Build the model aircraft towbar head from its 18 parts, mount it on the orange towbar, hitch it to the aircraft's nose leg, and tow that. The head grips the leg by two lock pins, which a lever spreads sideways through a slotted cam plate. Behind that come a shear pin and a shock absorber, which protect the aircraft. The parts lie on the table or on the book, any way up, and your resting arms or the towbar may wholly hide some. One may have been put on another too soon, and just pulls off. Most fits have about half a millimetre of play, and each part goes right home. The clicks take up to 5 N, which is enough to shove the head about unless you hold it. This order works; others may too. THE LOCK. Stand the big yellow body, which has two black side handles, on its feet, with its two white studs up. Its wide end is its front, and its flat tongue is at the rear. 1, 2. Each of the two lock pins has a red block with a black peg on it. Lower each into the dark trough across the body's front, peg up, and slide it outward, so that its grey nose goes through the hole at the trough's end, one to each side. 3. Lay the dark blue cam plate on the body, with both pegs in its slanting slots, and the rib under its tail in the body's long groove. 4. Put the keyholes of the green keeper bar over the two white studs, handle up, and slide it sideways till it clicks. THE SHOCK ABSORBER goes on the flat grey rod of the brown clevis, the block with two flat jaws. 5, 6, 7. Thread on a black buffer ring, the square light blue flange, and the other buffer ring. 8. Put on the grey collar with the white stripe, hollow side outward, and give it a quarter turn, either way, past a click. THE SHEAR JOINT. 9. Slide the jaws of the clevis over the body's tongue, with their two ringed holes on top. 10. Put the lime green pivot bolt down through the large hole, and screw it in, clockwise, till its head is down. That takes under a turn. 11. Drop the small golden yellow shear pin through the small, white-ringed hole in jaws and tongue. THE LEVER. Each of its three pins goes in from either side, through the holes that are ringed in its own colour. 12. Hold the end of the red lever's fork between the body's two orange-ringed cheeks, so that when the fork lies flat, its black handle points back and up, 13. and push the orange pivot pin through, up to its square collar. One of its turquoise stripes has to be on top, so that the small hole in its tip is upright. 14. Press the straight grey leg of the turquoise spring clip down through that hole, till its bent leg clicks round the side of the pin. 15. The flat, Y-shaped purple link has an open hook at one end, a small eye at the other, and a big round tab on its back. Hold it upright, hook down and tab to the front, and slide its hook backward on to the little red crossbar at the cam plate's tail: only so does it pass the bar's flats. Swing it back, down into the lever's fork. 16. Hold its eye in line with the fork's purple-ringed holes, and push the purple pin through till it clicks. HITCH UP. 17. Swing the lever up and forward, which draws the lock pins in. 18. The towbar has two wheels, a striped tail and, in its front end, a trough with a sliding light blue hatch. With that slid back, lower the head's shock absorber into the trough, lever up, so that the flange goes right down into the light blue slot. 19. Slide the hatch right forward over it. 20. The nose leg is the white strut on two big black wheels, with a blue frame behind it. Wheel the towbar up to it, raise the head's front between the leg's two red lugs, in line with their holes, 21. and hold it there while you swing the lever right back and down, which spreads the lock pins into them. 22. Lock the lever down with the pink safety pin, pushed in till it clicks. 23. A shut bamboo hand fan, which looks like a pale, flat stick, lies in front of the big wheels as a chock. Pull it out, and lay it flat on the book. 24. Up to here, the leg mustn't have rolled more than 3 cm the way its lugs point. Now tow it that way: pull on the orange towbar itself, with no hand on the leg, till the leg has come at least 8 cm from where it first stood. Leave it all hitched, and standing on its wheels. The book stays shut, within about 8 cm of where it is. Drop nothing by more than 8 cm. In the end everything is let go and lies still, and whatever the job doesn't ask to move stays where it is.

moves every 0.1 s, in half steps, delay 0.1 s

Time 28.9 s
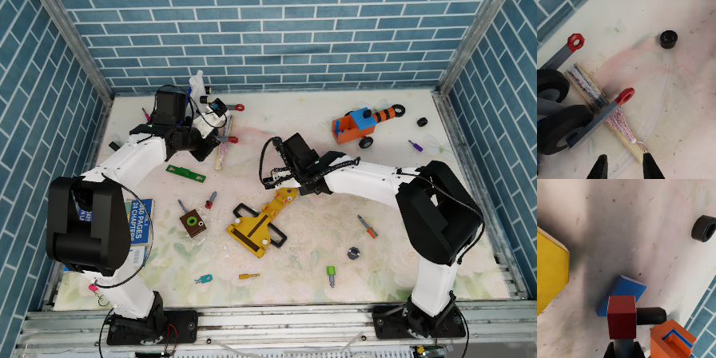C559 R517689373504574567470437572011 L465670385545575549561514422027

R443388506567486495490 L574472418464558497500
R443380500569488498490 L573466411464558495500
R447374489569492500490 L568458401463558493500
R450366481570496504490 L565452394463558491500
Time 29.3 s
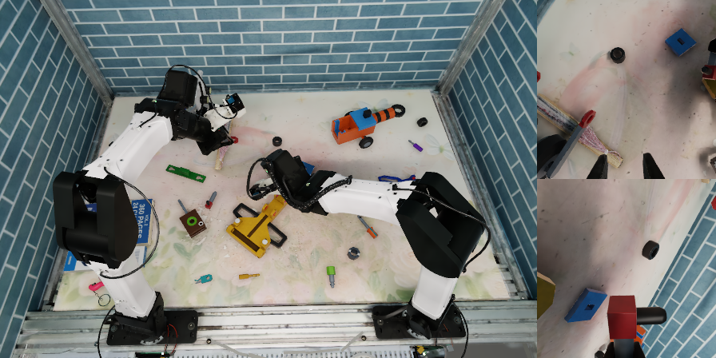C559 R508681370498558581460425553011 L474662379554578531541507409027

R458360466570500508490 L563444386461556488500
R464354453569504512490 L560440377462556487500
R481362449563508515490 L549444382462550487500
R491370450556512518490 L540450388463542487500
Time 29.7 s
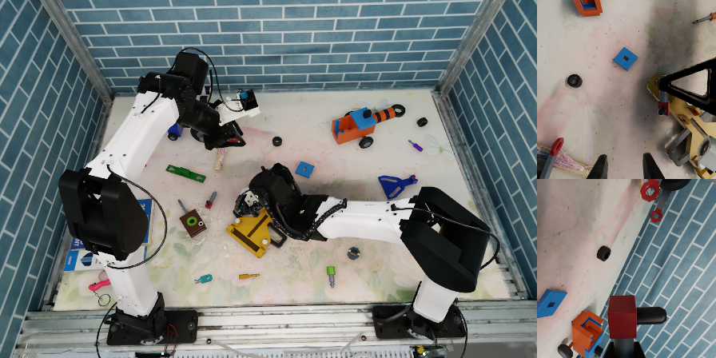C559 R498667360491532594456414526011 L484649366563577507514497401027

R508398471542516518490 L524474415469528490500
R518420488530516516490 L513492437473518492500
R522440501520514515490 L508504459478510495500
R522450501514512514490 L506504473483508494500
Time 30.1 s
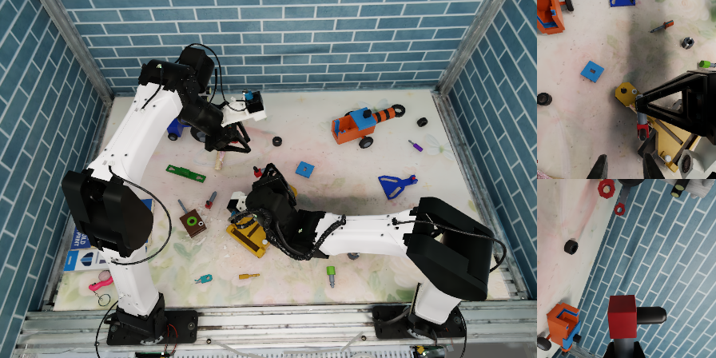C559 R497661358493522597458411517011 L485647359564577497507491401027

R522456501512510514490 L507502479485506494500
R520458499512510514490 L509502481487504494500
R516462500510508512490 L506502487488504496500
R508474501507506509490 L503498490492502497500
